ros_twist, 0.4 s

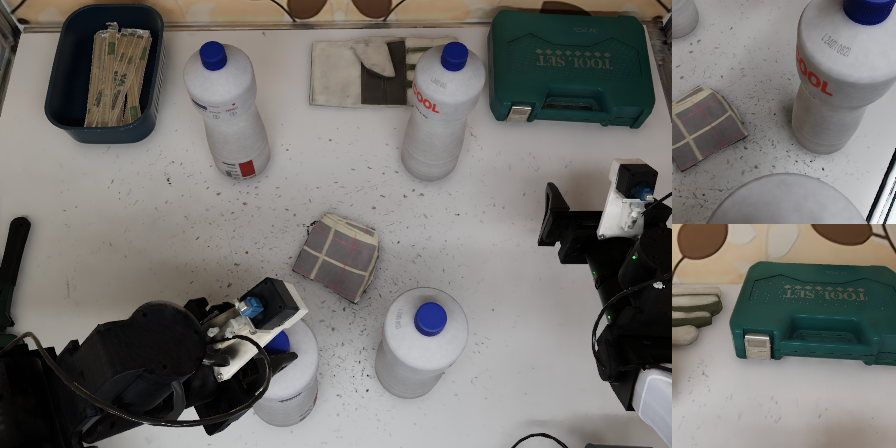R 348 -314 153, 96 1 -28, 1 -100 0, 90. L 132 62 266, 38 -64 -67, -86 -50 0, 30. Camera -1 -2 854, 40 1 -92, 0 -100 -1

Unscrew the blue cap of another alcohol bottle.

right_twist: {linear: {x: 0.000, y: 0.000, z: 0.001}, angular: {x: 0.00, y: 0.00, z: 0.00}}
right_gripper: {position: 0.090}
left_twist: {linear: {x: 0.002, y: -0.001, z: -0.001}, angular: {x: 0.00, y: -0.01, z: -0.01}}
left_gripper: {position: 0.014}
